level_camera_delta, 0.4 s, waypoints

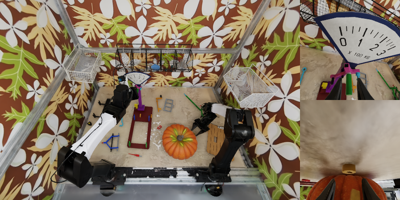R 321 844 381, -44 86 -28, 54 0 -84, 42. L -99 552 534, 23 30 93, 91 -40 -9, 24. Camera 881, 0 78 63, 100 0 0

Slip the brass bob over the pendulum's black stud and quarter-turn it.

R493518496501499499501 L500500500500500500501
